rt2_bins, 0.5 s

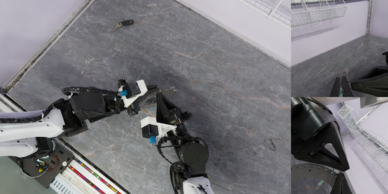R 329 70 173, 48 87 9, 56 -38 73, 2. L 335 100 187, 85 -52 -9, -53 -84 -14, 3. Camera 169 7 769, 22 16 -96, 58 -81 0

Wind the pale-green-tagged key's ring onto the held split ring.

0 128 128 129 128 128 128 255 128 128 128 128 127 128 244
